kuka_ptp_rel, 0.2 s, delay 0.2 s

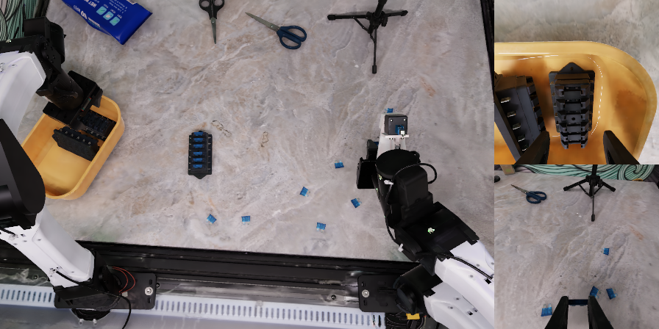R joints 28 49 21 -9 23 15, 272 -230 117, 84 0 -55, 2 -100 3, 17. L joints 10 111 83 -60 0 -53, 366 368 61, 5 1 -100, 89 -45 4, 50. Camera -2 -5 845, 31 3 -95, 1 -100 -3

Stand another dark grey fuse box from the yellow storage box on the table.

R: PTP_REL {A1 0.07, A2 0.10, A3 -0.18, A4 0.42, A5 0.04, A6 0.23}
R: GRIP(2.3)
L: GRIP(50.7)
